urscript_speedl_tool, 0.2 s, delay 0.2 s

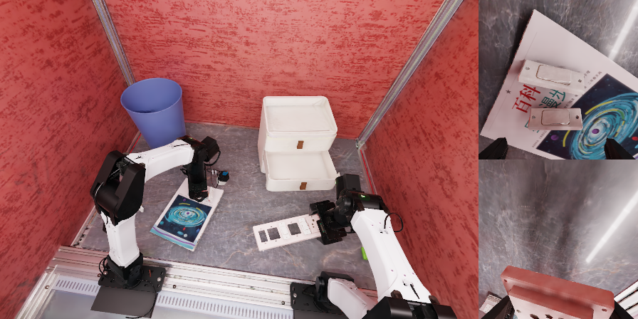R 270 693 280, -19 96 19, 22 23 -95, 70. L -138 745 439, -4 100 -2, 17 -1 -99, 79. Camera 821, 2 78 62, 100 -2 0

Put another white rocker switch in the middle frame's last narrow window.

speedl(in_tool([0.000, 0.000, 0.000, 0.00, 0.00, 0.00]), a=5) # right
rq_move(101) # right
speedl(in_tool([-0.003, 0.002, 0.032, 0.00, 0.00, 0.00]), a=5) # left
rq_move(29) # left
